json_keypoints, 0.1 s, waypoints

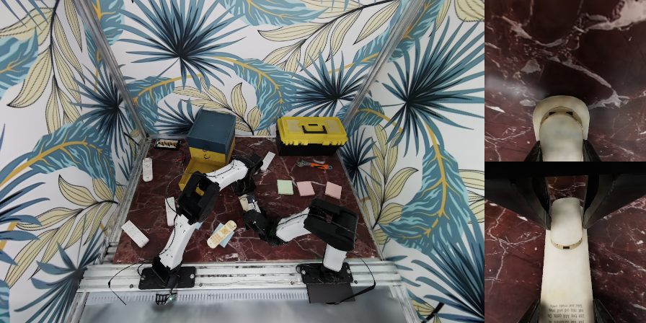R 263 -16 15, 75 25 -61, 32 -95 2, 43. L 342 10 32, 2 -3 -100, 33 -94 4, 32. Camera -113 76 901, 60 -6 -80, -3 -100 5
{"right": {"points": [172.7, -45.3, 88.2, 253.0, 14.3, 14.7, 273.4, -45.7, 15.7]}, "left": {"points": [340.1, 14.4, 151.9, 350.5, -14.1, 32.9, 333.5, 34.9, 31.0]}}

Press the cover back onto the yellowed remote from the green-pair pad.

{"right": {"points": [172.6, -43.1, 89.9, 259.8, -3.8, 16.8, 266.3, -22.7, 17.1]}, "left": {"points": [340.5, 14.7, 151.2, 349.2, -14.4, 31.8, 330.8, 38.6, 30.7]}}
